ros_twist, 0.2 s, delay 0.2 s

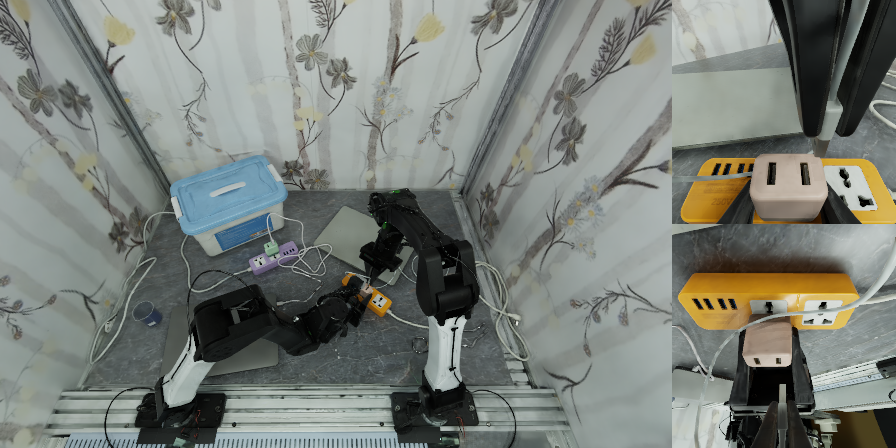R 294 -166 124, -37 30 -88, -64 -76 2, 6. L 291 -148 51, 73 -62 -29, -65 -76 -1, 41. Camera -127 -68 887, 63 0 -78, 0 -100 0

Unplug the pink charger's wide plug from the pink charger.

right_twist: {linear: {x: 0.071, y: -0.063, z: 0.066}, angular: {x: -0.16, y: -0.26, z: 0.07}}
right_gripper: {position: 0.000}
left_twist: {linear: {x: 0.011, y: -0.005, z: 0.030}, angular: {x: -0.10, y: -0.03, z: 0.03}}
left_gripper: {position: 0.000}
